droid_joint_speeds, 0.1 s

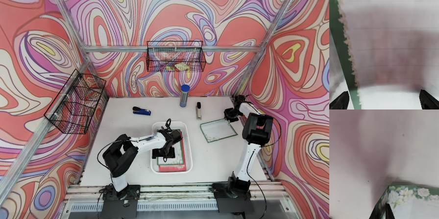R joints -15 128 99 -47 -9 61, 476 -410 33, 29 8 -95, -92 -23 -30, 10. L joints -52 102 65 -55 -3 -53, 189 74 36, 1 6 -100, 3 -100 -6, 88. Camera -123 64 882, 64 0 -77, -1 -100 0

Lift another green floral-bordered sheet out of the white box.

[0.03, 0.13, 0.12, -0.01, 0.01, 0.03, 0.86, -0.04, 0.08, 0.10, -0.06, -0.02, -0.04, 0.11]
